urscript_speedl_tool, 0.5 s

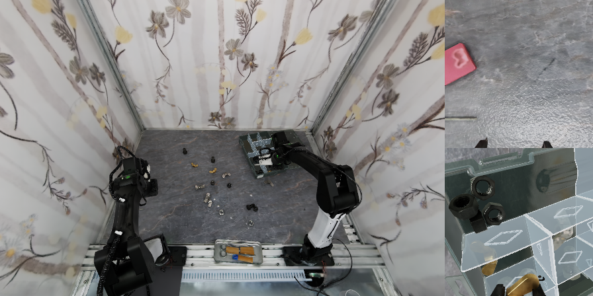R 270 797 549, -7 93 35, -5 -36 93, 18. L -308 747 366, -6 93 37, 98 -1 18, 40. Camera 884, 1 77 63, 100 -2 0

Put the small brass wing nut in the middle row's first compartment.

speedl(in_tool([-0.011, 0.004, 0.005, -0.01, 0.02, -0.09]), a=5) # right
rq_move(255) # right
speedl(in_tool([0.000, 0.000, 0.000, 0.00, 0.00, 0.00]), a=5) # left
rq_move(149) # left
